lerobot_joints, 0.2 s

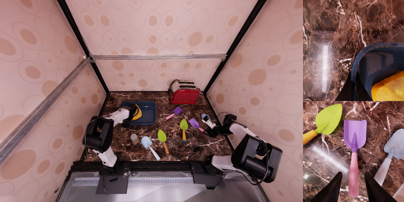R joints -27 81 43 -43 -23 -66, 244 -383 64, 33 24 -91, 57 -82 -1, 50. L joints -16 102 62 -51 -27 -108, 308 297 56, 11 43 -89, 99 0 12, 4. Camera -54 64 798, 64 -1 -77, -1 -100 0
{"right_j1.pos": -27.1, "right_j2.pos": 80.9, "right_j3.pos": 43.4, "right_j4.pos": -42.8, "right_j5.pos": -22.6, "right_j6.pos": -65.6, "right_grip.pos": 56, "left_j1.pos": -15.6, "left_j2.pos": 101.5, "left_j3.pos": 62.2, "left_j4.pos": -51.1, "left_j5.pos": -26.9, "left_j6.pos": -107.9, "left_grip.pos": 4}

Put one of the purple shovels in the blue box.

{"right_j1.pos": -25.1, "right_j2.pos": 82.9, "right_j3.pos": 41.3, "right_j4.pos": -38.3, "right_j5.pos": -19.1, "right_j6.pos": -62.6, "right_grip.pos": 57, "left_j1.pos": -15.6, "left_j2.pos": 101.5, "left_j3.pos": 62.2, "left_j4.pos": -51.1, "left_j5.pos": -26.9, "left_j6.pos": -107.9, "left_grip.pos": 0}
